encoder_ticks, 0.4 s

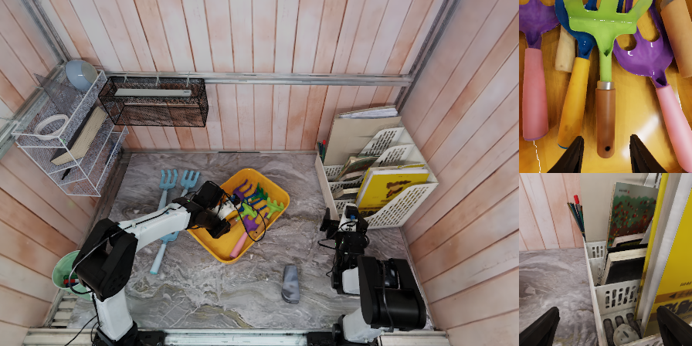R joints -4 91 12 71 4 0, 368 -344 126, 98 -15 -15, -15 -99 1, 89. L joints -31 109 72 -30 6 16, 358 62 51, 27 -30 -92, -75 -66 0, 42. Camera -82 -72 933, 61 1 -79, 1 -100 0
1997,3082,2185,2859,2096,2045,89,1692,3292,2867,1705,2122,2231,42

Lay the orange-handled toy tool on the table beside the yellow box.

1997,3082,2185,2859,2096,2045,89,1694,3334,2832,1776,2126,2238,36
